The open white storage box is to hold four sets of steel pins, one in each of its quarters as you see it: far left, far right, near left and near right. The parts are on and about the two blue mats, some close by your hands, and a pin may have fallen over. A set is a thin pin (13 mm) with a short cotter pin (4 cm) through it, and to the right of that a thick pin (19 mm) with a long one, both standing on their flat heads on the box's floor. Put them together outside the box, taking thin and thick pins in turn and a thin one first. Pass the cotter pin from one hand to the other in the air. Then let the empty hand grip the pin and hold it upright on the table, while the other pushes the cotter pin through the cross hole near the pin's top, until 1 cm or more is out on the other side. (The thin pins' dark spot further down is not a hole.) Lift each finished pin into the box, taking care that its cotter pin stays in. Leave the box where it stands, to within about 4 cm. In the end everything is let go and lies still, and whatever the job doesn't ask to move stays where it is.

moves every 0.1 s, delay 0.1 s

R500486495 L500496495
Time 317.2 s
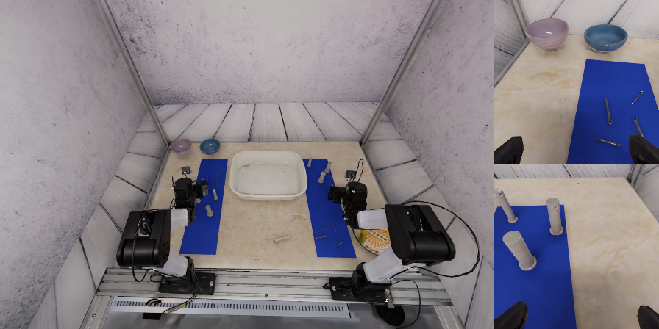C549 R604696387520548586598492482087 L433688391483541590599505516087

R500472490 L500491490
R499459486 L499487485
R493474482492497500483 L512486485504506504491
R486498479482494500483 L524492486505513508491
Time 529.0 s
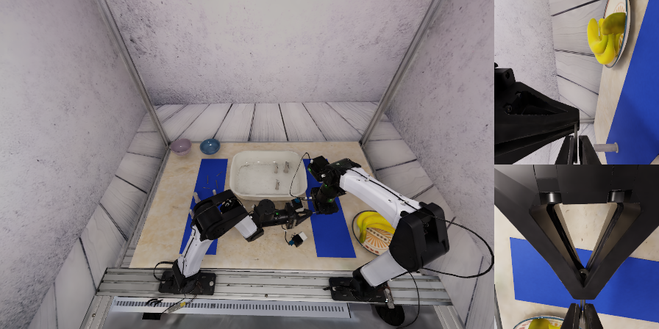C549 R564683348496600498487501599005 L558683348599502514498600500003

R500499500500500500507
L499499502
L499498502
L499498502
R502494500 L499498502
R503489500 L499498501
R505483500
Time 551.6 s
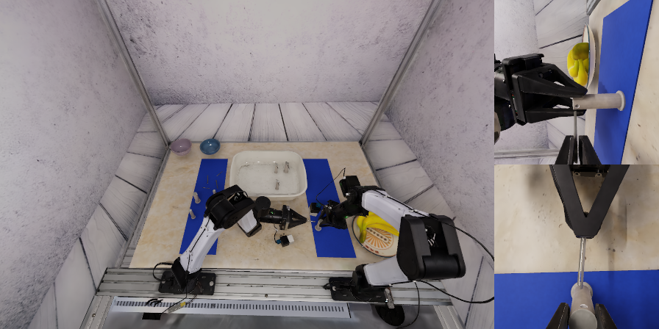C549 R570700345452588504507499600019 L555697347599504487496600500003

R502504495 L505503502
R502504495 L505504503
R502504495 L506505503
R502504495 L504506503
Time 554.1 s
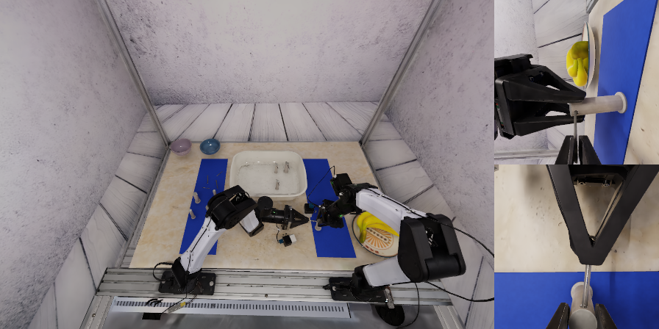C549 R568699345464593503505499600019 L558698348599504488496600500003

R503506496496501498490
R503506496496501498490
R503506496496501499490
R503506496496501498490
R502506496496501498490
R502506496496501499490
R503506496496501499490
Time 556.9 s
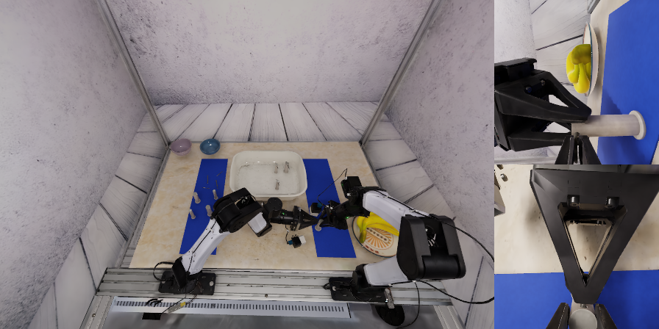C549 R570700345450587505507499600019 L566698346599504487496600500003

R502504496 L503500500
R502504496 L503500500
R502504496 L502500500
R502504496
R502504496
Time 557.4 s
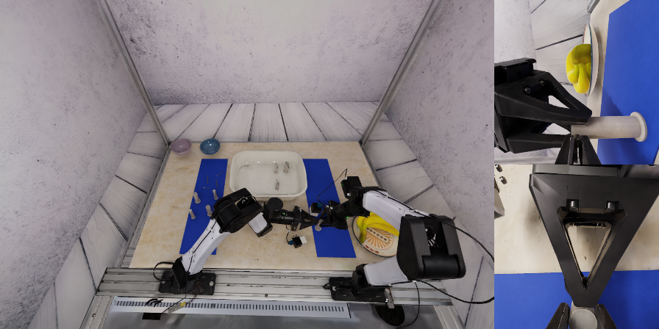C549 R570700345450587505507499600019 L567698346599504488496600500003

R502504496
R502504496
R502504496
R502504496
R502504496 L500500500500500500516
R502504496 L500500500500500500516
R502504496 L500500500500500500512
R502504496
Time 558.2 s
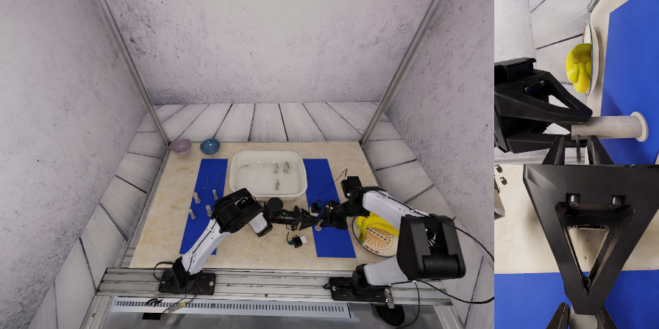C549 R570700345450587505507499600019 L567698346599504488496600500017

R502504496
R502504496
R502504496 L498500500500500500507
R502504496 L497500500500500500507
R502504496 L494500500500500500508
R502504496 L492500501500500500505
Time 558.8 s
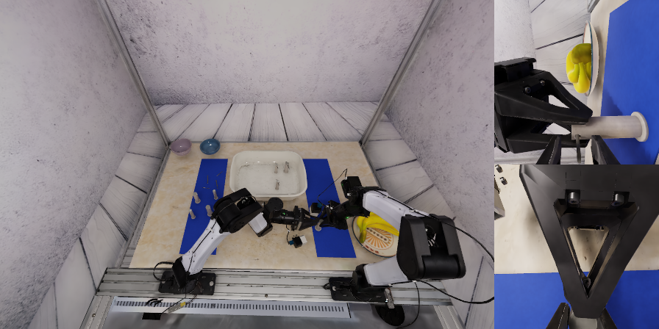C549 R570700345450587505507499600019 L567698346599504488496600500025

R502504496 L489501501
R502504496 L487500500
R502504496 L483499501
R502504496 L480497503
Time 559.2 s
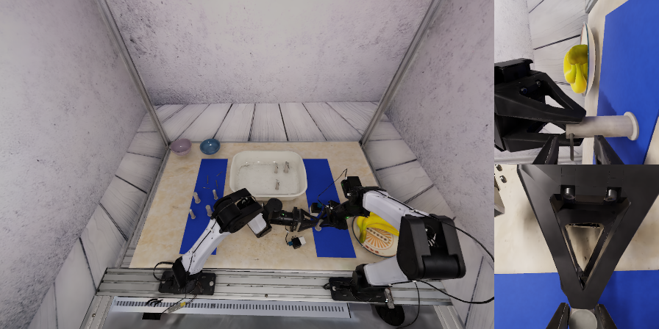C549 R570700345450587505507499600019 L566699346599505488495600499028

R502504496 L475494504
R502504496 L471492503502501497500
R501496498 L467483508497496499500
R500488500 L464476513491491502500
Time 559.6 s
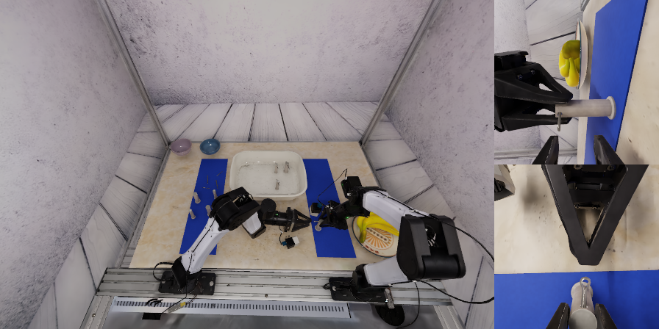C549 R570700345450587505507499600019 L559702347599506490493600497028

R502476510498504505490 L464472518487487504500
R504465519499508510490 L467469522486485504500
R503462524502510512490 L474476519489487503500
R499455533506512516490 L472482518487487505500
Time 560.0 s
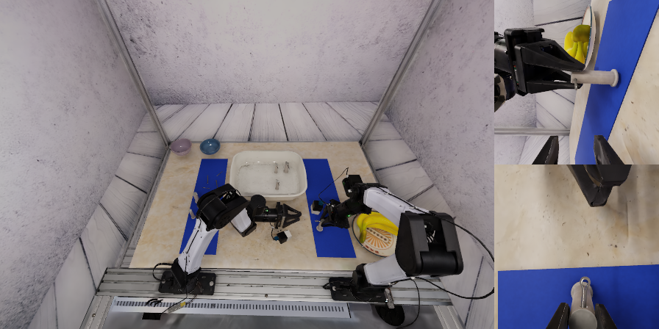C549 R572697346450586502511504599019 L549695352600509500491599485028

R494451536507513518490 L469485519485486506500
R493453534507513518490 L471486517486487506500
R492451538508515518490 L470482519486486505500
R490450540508517518490 L467484519485486506500
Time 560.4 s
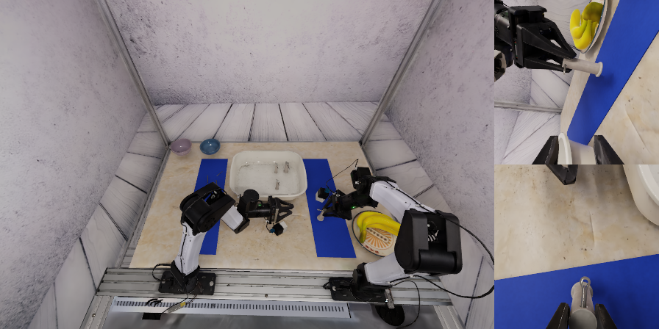C549 R573690353442581510522503598019 L541690357598515512489595472028

R490452540508515516490 L469488515486488506500
R488449546511518515490 L466487517485487506496
R486448550512520514490 L465488517484486507500
R487452546512518512490 L468493513485488506500
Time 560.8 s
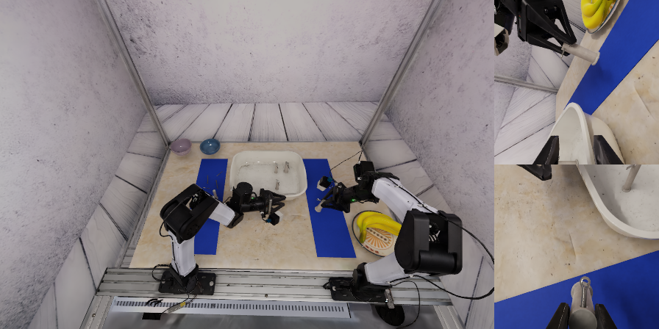C549 R572684360438576519537506593019 L533684363595521523490591459026

R483449549513519511490 L466491514484487506500
R481447553515521510490 L464492515483486507500
R483448550515519508490 L468492514485487506500
R482451552516521506490 L467485517486487505500
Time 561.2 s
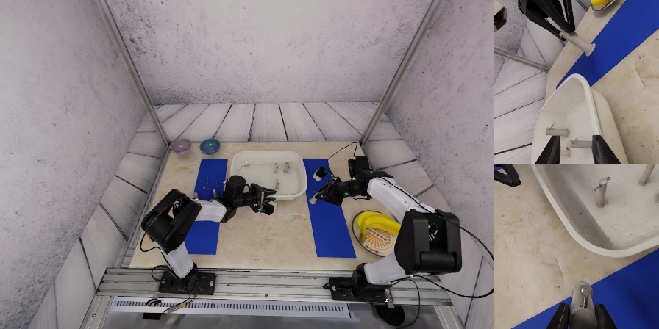C549 R567681368438573529551510585019 L523681368590531532491583445025

R482452555516524504490 L466484519485486505500
R484454551516521503490 L469486516487488505500
R482459553516523503490 L467485516487487505500
R480464556516526503490 L466486515485486505500
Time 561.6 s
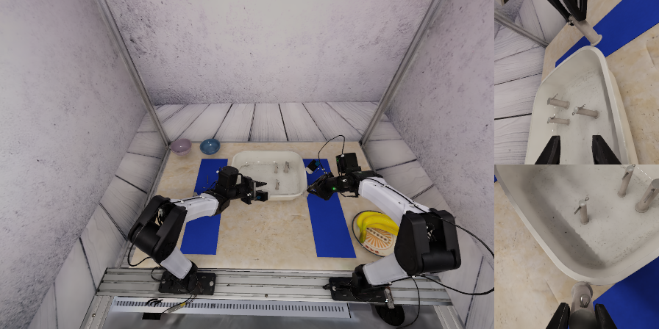C549 R561680375445574538565509576019 L514677375583540540496575434025

R483465552516523503490 L470488512487488504500
R481476550514524503490 L467487514487487505500
R482486549511527502490 L465487515485486505500
R485479546513523502490 L470488512488488504500
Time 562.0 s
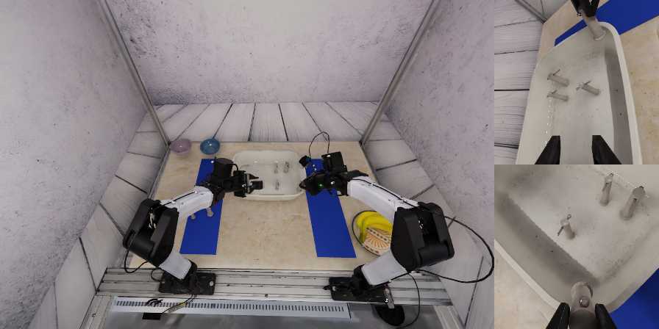C549 R554683382457577547578505563019 L506674381575549544502565424025

R482479545512523502490 L468488513488486504500
R483478548512525501490 L466493513485485505500
R485471548514521503490 L471493511488488504500
R486479543509520502490 L468495515487486504500
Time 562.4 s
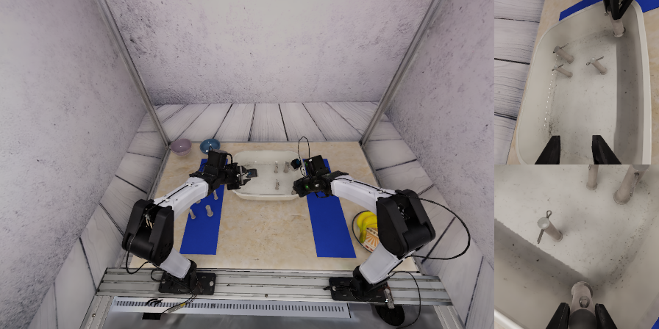C549 R550693386472583548587502549019 L497671387566558548511556418025

R489485539505521501490 L467503513483485505500
R491479537507518502490 L473505510486488505500
R492484530503515501490 L473504510487488505500
R495485524501514501490 L475505507487488504500
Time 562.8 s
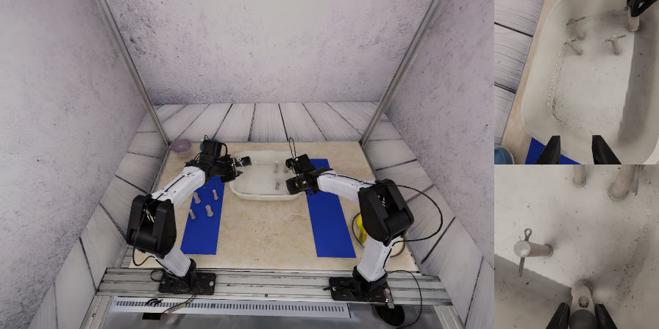C549 R547699390483587546593500536019 L489670393556567549521547414025

R495486526500513501490 L475504510487488504500
R496487522502511501490 L480503507491491503500
R497487516504508501490 L482503504492492502500
R499487513505506501490 L485503502493493502500
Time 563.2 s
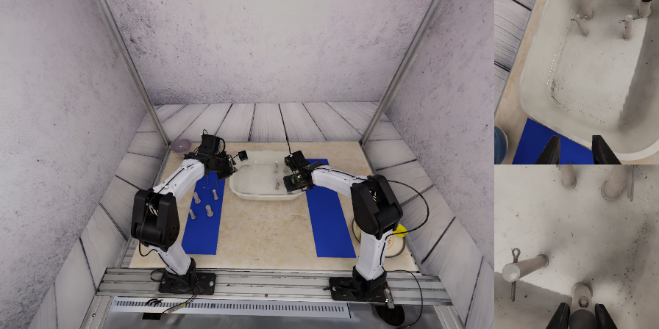C549 R546699393488590542596500528019 L483671396548574548528538412025

R499487513505504501490 L485501505493493502500
R499487513505504502490 L486500506494494502500
R499487513505504502490 L487500504495494501500
R499487513505503501490 L488501503495495501500
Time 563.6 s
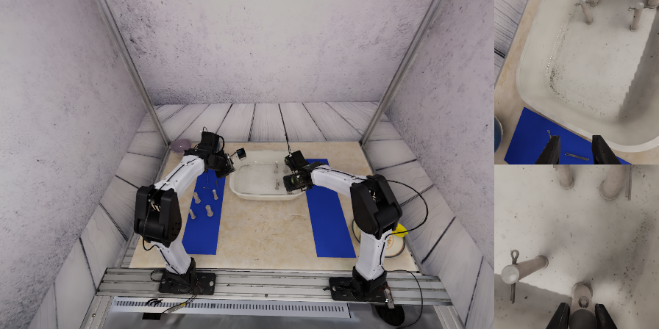C549 R546699393488590542596500526019 L480672398543578546533533412025

R498487513505502501490 L488501503495495501500
R498487511505501502490 L489499504496496501500
R497488510505501502490 L491498502498497500500
R497489508505500502490 L494498500
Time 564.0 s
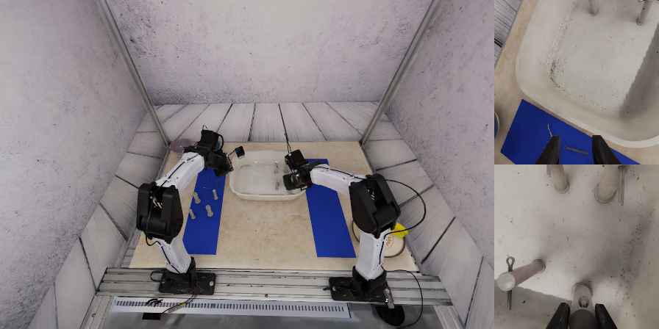C549 R546699394490590543597499524019 L478673400540580544537530412025

R497489507505500502490 L495497499
R497490507504500502490 L496497499
R498491505503500502490 L496497499
R498492504503500502490 L497497499
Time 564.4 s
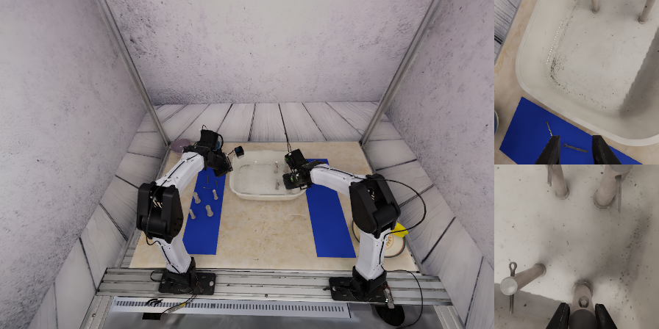C549 R546698395490589544597499524019 L477674400539581544538529412025

R498494502 L498496499
R499495500 L500496499
R500496499 L501496499
R500497498 L501496499
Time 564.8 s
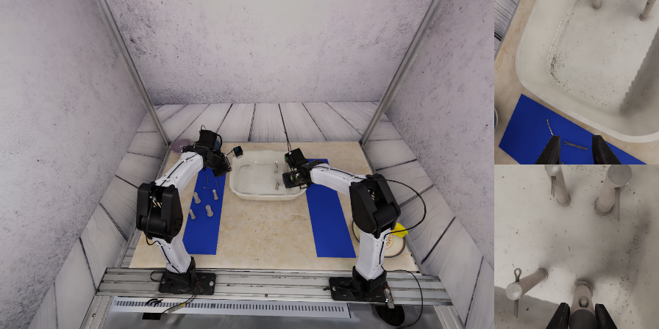C549 R546697397489588546597500524019 L476674400539581544538529412025

R500498498 L501496500
R500499498 L501496500
R501502498 L502496500
R500504497 L501496500
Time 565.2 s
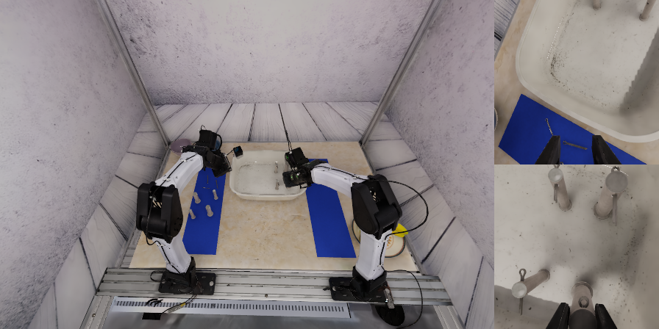C549 R545695397488587547597500524019 L476674400539581544538529412025

R500504497 L501496500
R500504497 L501496500
R501504498 L501497500
R501503498 L500497500
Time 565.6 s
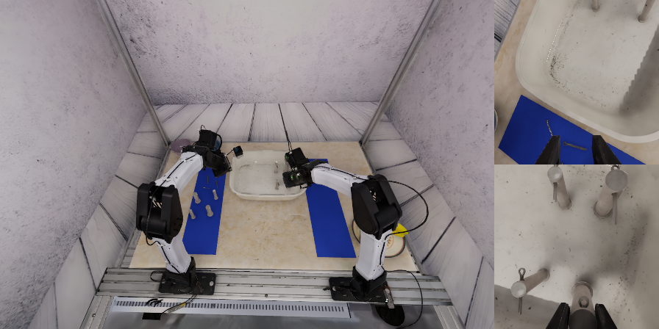C549 R546696397489588547597500524019 L476673399540581544538529412025

hold
hold
hold
hold
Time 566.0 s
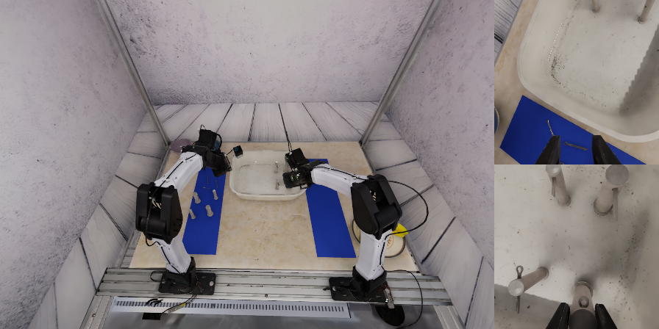C549 R546696396489588547597500524019 L476673399540581544538529412025

hold
R499504500 L493507505495494502500
R499509500 L486514510490488504500
R500511500 L479522514486482505500
R500512501 L473537515481478507500
R500511502 L471547511478476508500
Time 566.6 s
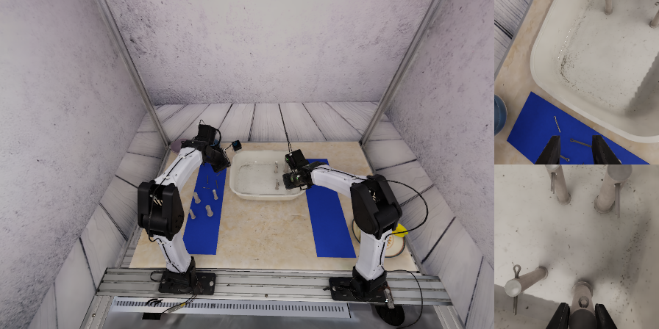C549 R546698396488588547597500524019 L474671404536582545545527415025

R499511502 L471546510477476508500
R499512501 L472543509478476508500
R499512500 L473542509478475508500
R500512500498500499515 L474544507478475509500
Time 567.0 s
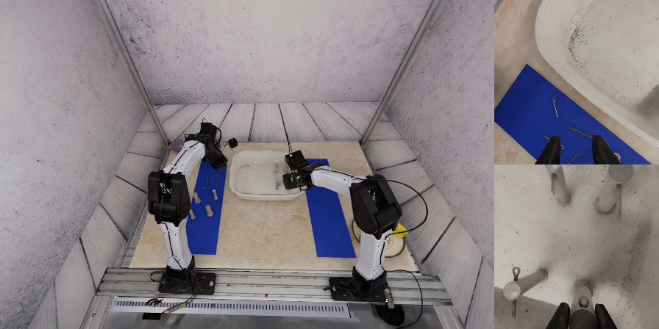C549 R546698396488587548597500524019 L468679410524590536561516422025

R500511500498500499515 L475546505477475509500
R501503499498500499512 L475547503477475509500
R502497497496500498500 L474546501476475509500
R502483496496500498500 L475546499476475509500
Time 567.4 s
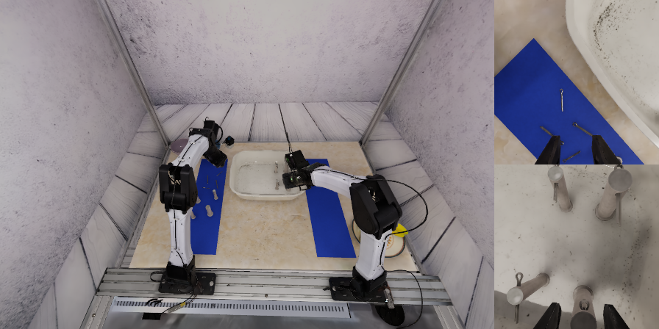C549 R545698397487586550597501524033 L463687416513596526575508435025

R502469496496500498500 L476546498475476510500
R498470489502494496500 L481547494479482508500
R494480481507489494500 L486548490483488507500
R492495473510484491496 L489544484486493506500
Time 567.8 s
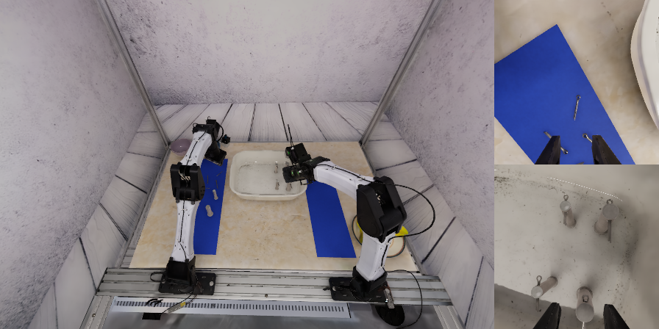C549 R544686398485583554597501525033 L459695422506599516586503449025

R488504473512481488500 L492538490490496505500
R488505480515481488494 L493534492491497505500
R488500486518481489500 L493533492492497505500
R487496488520482490500 L493530492492497505500
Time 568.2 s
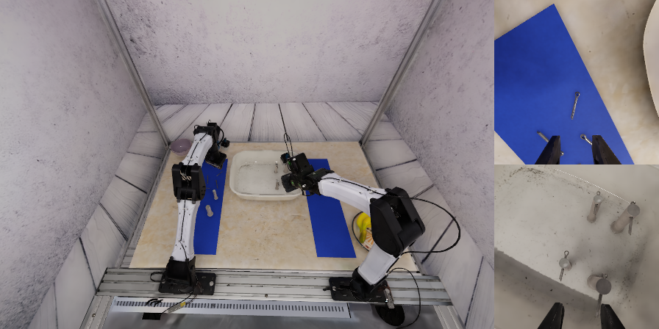C549 R540684389479576561590492542027 L458699420505599511588501452025

R486493489521481490500 L493525493493498505500
R485494488521481490495 L494524492493498505500
R485495488521481490495 L494524493493498505500
R485496487522482491495 L495521493494498504500
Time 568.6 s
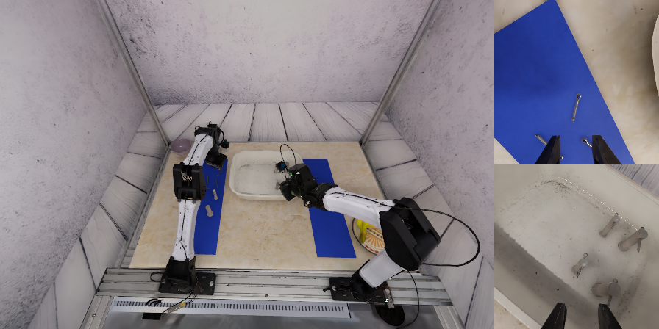C549 R535681383470564570580477555023 L458701420503599509588502452025

R485497487522482491500 L497513495496499502500
R485497487522481491500 L498504497
R484497487522481491500 L500500497
R483497486522481492495 L500500497
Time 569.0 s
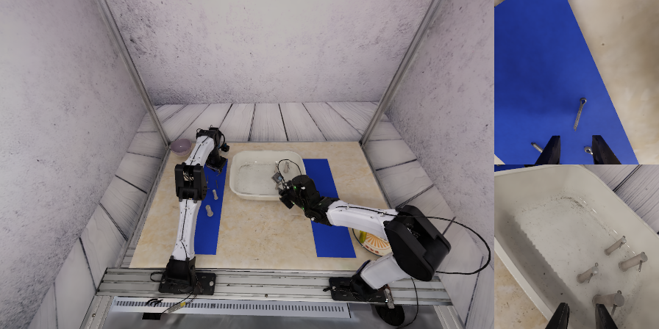C549 R532680377461551576568460562020 L457706420501600506589502454025

R481498484522480492495 L500500498
R481499483522479492500
R480499482522479492500
R480501481522478493500
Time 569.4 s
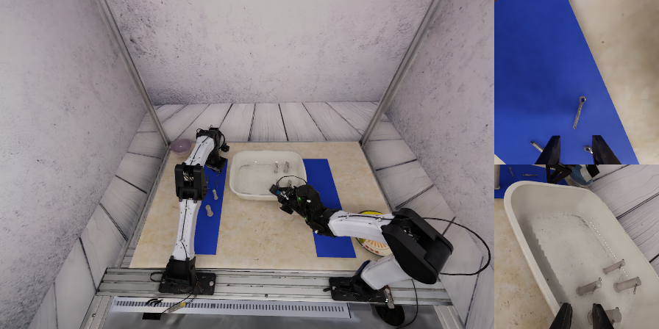C549 R528679372450538577553443563015 L457706419501600505589502454025

R479502480522478493500
R480507480522478492500
R480511479521478491500
R480512478521478491500
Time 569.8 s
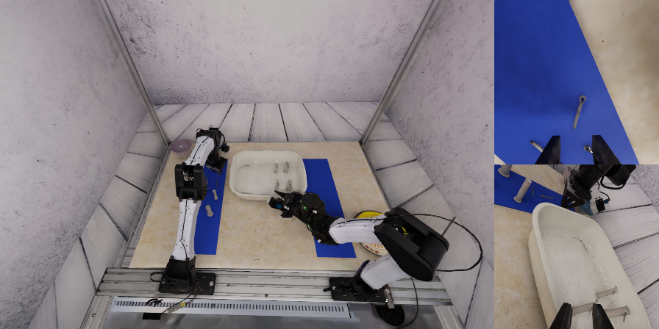C549 R524678367436524573539428557015 L457706419501600505589502454025

R480511477521478492500
R480510476522478492500
R481511475522478492500
R486510481516484493500
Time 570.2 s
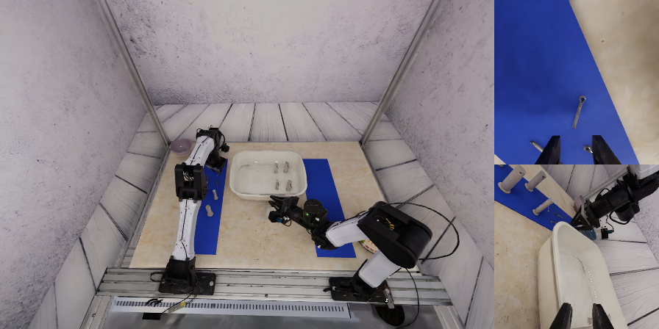C549 R519679361424514564524415547015 L456706419501600505589502454025

R487511482514485493500
R488512483513486493500
R489517483511486493500
R492520486507489493500
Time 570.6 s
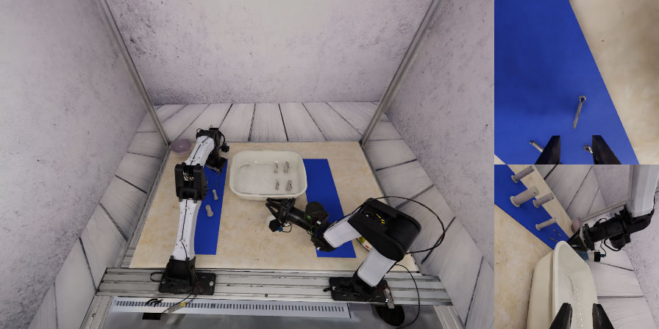C549 R515677357416506554516407534015 L456706419501600505589502454025

R494519487506491493500
R494519488505491493500
R494522488505491493500
R494524489505491492500
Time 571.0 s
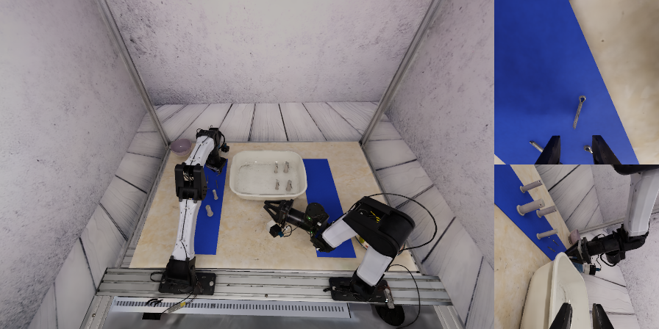C549 R513676354412502547512404526015 L456706419501600505589502454025

R494523489505491492500
R496521492502494493500
R497520494500496494500
R498521497498498495500
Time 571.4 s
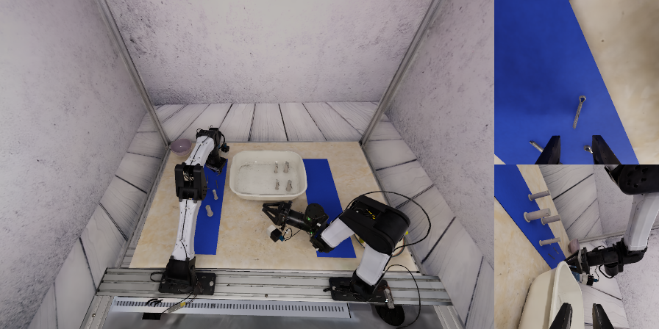C549 R512677351409501541507402520015 L456706419501600505589502454025

R499522498497498495500
R499522499496499495500
R499523499496499495500
R499519499497499495500
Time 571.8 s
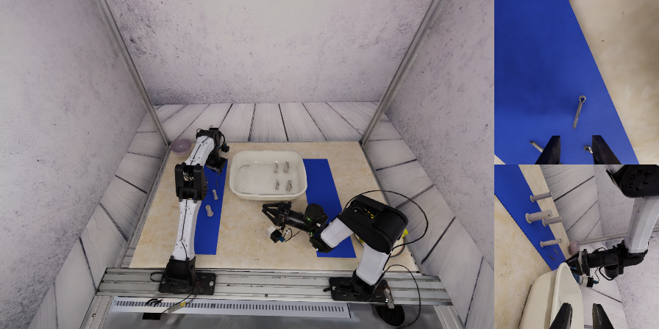C549 R512678351408502540506402520015 L456706419501600505589502454025

R500513499498499497500
R500506499
R500504499
R500502500
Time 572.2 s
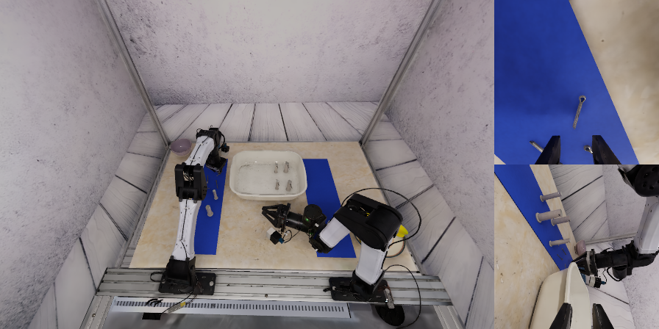C549 R511682350408505539503402521015 L456706419501600505589502454025

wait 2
L500506501500501501500
L500511501500502501500
L500512502
L501511504502503500500
L501509506503502500500
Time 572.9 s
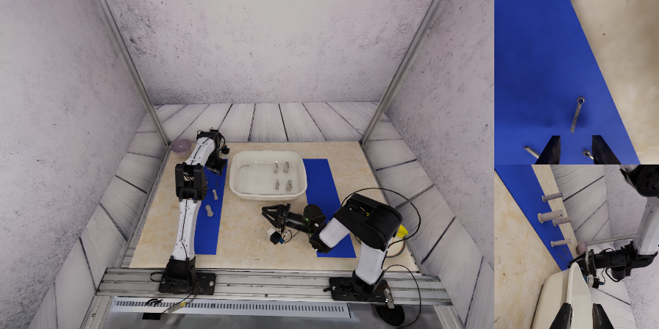C549 R511682350408506539503402522015 L456709418500600503588501453025

L501507505502502500500
L501502507503501500500
L501502508504501500500
L501503507503501500500
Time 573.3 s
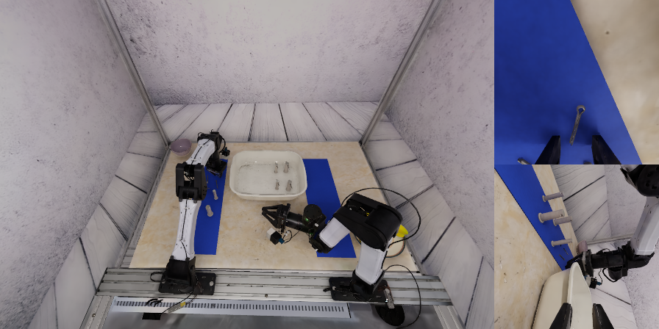C549 R511682350408506539503403522015 L456711418500600503588501452025

L501504505
L501505504
L501507503
L501507503
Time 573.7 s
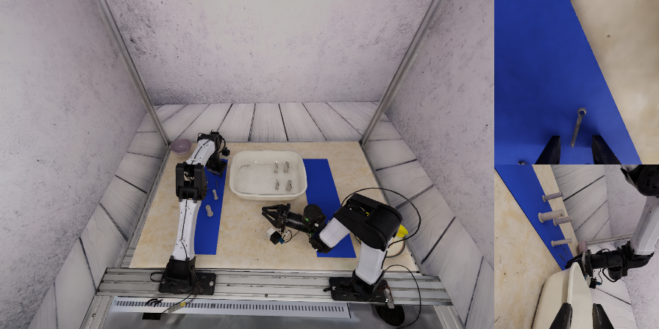C549 R511682350408506539503403522015 L456712418500600503588501452025

L501507503
L501506503
L501507503
L501507503
L501507503
L501506503
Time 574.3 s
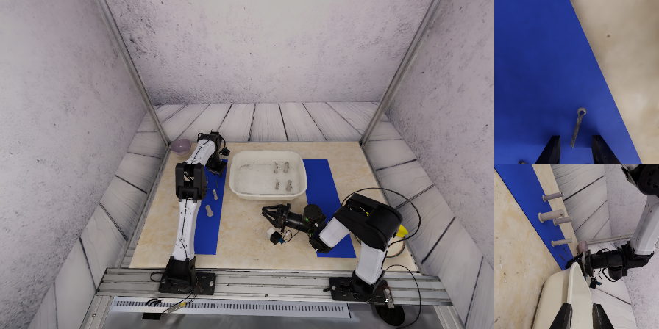C549 R511682350408506539503403522015 L456712418500600504588502452025

L501506503
L501506503
L501506503
L501506503
L501506503
L501506503
L501505504
L502504506
L502504506
L502504506
L502504506501501500495
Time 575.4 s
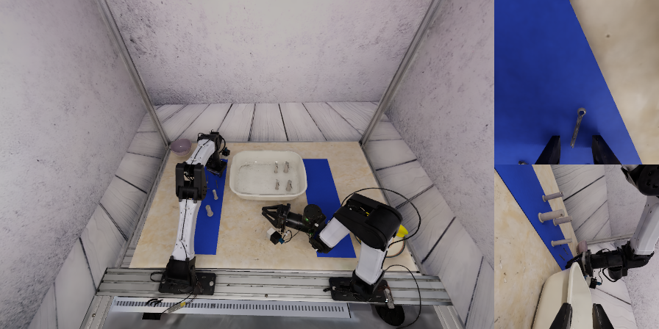C549 R511682350408506539503403522015 L456712418500600504588501452025

L502504506501501500495
L501504506502501500495
L500504506502500501495
L500504506502500501495
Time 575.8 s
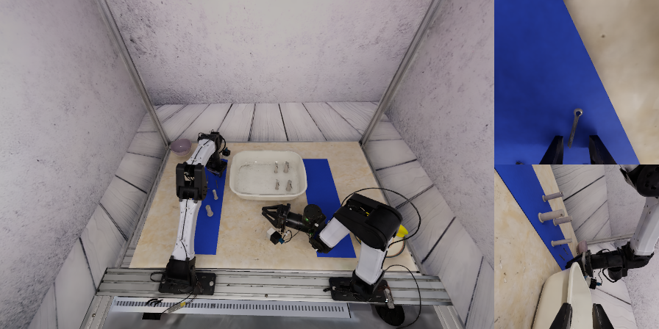C549 R511682350408506539503403522015 L457712418501600503587500451019

L499504507502500501495
L498503507503500501495
L498503507503500501495
L497503507503499500495
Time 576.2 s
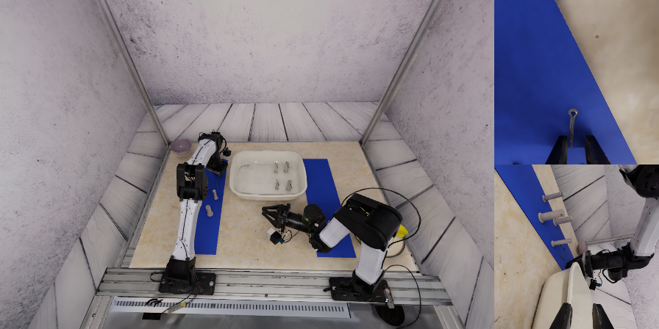C549 R511682350408506539503403522015 L458712418501600502587500451013

L497503508503499500495
L496503507503499501495
L496503506502499501495
L495504505
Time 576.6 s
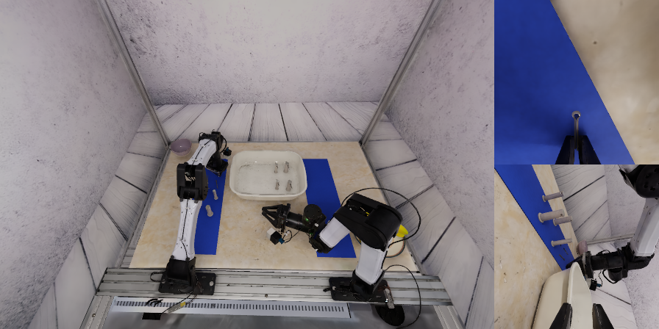C549 R511682350408506539503403522015 L458712418501600503587500451002

L495503505
L495503504
L495503504
L495496501502499501508
L495488498
L494476493
L494464489
L496457476501507501500
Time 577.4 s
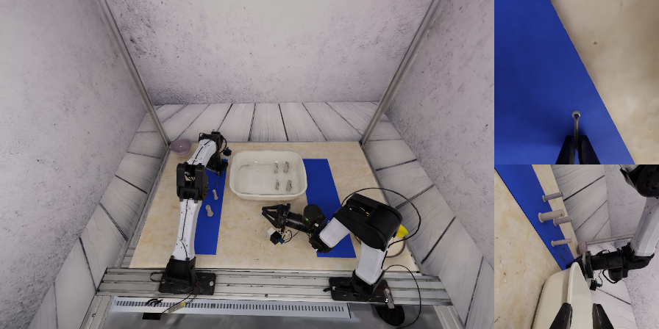C549 R511682350408506539503403522015 L458712418501600504587501451002

L498449464500514501500
L501448464500514499500
L506445465502518498500
L510449461502522498500
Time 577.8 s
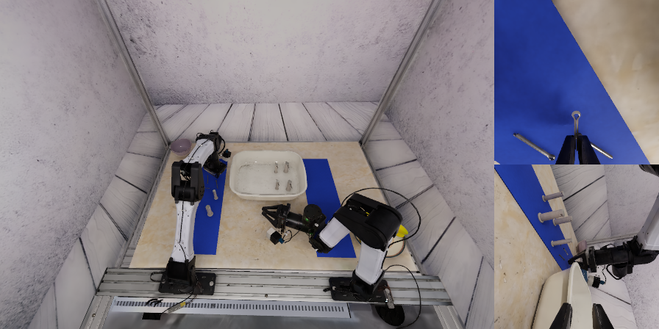C549 R511682350408506539503403522015 L456706412500600504582503443002

L510459462499519498500
L512459459499521497500
L515459456500523497500
L513464457498519498500
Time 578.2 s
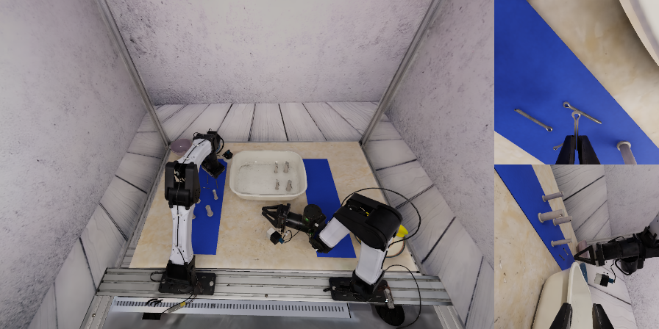C549 R511682350408506539503403522015 L457700405500600505571504429002

L516461457499521497500
L517462454499523496500
L514469455498519497500
L516468453498521496500
